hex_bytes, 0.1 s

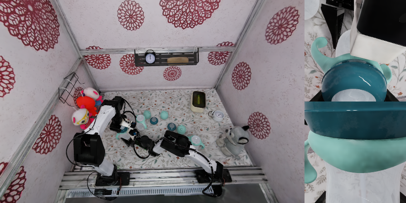R -207 849 406, -88 1 48, 48 0 88, 76. L -228 755 413, -3 100 3, -23 2 -97, 68. Camera 895, -1 76 64, 100 2 0

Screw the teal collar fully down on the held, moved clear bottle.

80080080080080080050A8008008008008008004CF
